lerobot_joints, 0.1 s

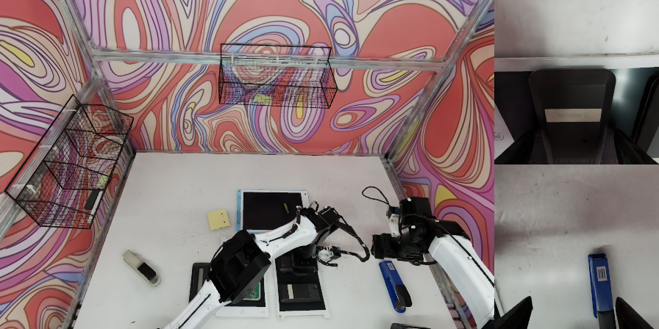R joints -6 70 53 -59 1 0, 239 -337 125, 23 -4 -97, -13 -99 1, 80. L joints -57 140 119 -69 0 36, 259 -88 23, -1 1 -100, -100 4 1, 74. Camera -87 114 894, 66 -4 -75, -3 -100 3
{"right_j1.pos": -6.5, "right_j2.pos": 70.3, "right_j3.pos": 53.0, "right_j4.pos": -58.9, "right_j5.pos": 0.6, "right_j6.pos": 0.2, "right_grip.pos": 88, "left_j1.pos": -57.2, "left_j2.pos": 139.8, "left_j3.pos": 118.8, "left_j4.pos": -68.8, "left_j5.pos": -0.2, "left_j6.pos": 35.8, "left_grip.pos": 82}

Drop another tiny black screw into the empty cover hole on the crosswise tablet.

{"right_j1.pos": -6.5, "right_j2.pos": 70.3, "right_j3.pos": 53.0, "right_j4.pos": -58.9, "right_j5.pos": 0.6, "right_j6.pos": 0.2, "right_grip.pos": 88, "left_j1.pos": -57.1, "left_j2.pos": 136.8, "left_j3.pos": 117.6, "left_j4.pos": -69.1, "left_j5.pos": -0.3, "left_j6.pos": 35.9, "left_grip.pos": 83}
